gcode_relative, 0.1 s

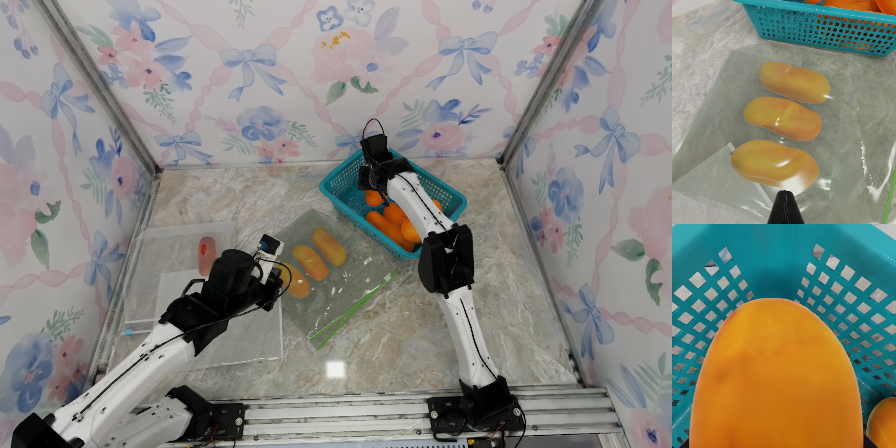R 612 -139 86, 61 -6 -79, -8 -100 1, 66. L 277 126 172, 65 -43 -63, -55 -84 0, 0. Camera -85 -2 918, 55 -1 -84, -3 -100 -1

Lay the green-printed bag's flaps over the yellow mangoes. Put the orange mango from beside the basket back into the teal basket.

T1 G91 G1 X0.2 Y-0.1 Z-7.9 A0.0 B0.0 C0.0 S61.7
T2 G91 G1 X0.0 Y0.0 Z0.0 A0.0 B0.0 C0.0 S0.3
